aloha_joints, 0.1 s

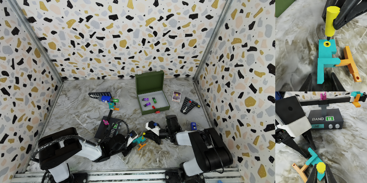R joints 12 87 19 17 -59 -40, 220 -110 72, 15 91 -40, 98 -20 -8, 13. L joints -62 103 28 35 -4 -3, 193 -33 19, 43 -64 -63, -83 -55 0, 30. Camera -119 -55 884, 64 -2 -77, -3 -100 0
[-1.081, 1.797, 0.497, 0.606, -0.075, -0.057, 0.32, 0.215, 1.516, 0.333, 0.295, -1.035, -0.701, 0.14]

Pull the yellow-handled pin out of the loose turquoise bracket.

[-1.079, 1.800, 0.491, 0.620, -0.071, -0.059, 0.33, 0.215, 1.516, 0.333, 0.295, -1.035, -0.701, 0.00]
